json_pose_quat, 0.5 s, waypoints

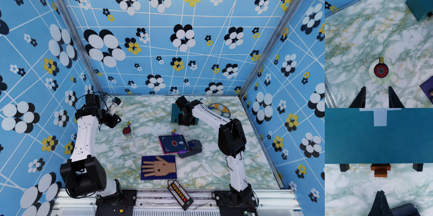R 414 -77 74, 22 -1 -97, -10 -99 -1, 0. L 349 324 216, 50 -29 -81, -51 -86 -1, 33. Camera -119 67 883, 64 0 -77, 1 -100 0
{"right": {"position": [0.414, -0.077, 0.074], "rotation": [0.000, -0.992, 0.052, -0.113], "gripper": 0.000}, "left": {"position": [0.349, 0.324, 0.216], "rotation": [0.077, 0.918, -0.252, 0.296], "gripper": 0.033}}

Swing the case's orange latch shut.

{"right": {"position": [0.405, -0.078, 0.073], "rotation": [-0.010, -0.994, 0.051, -0.098]}, "left": {"gripper": 0.034}}
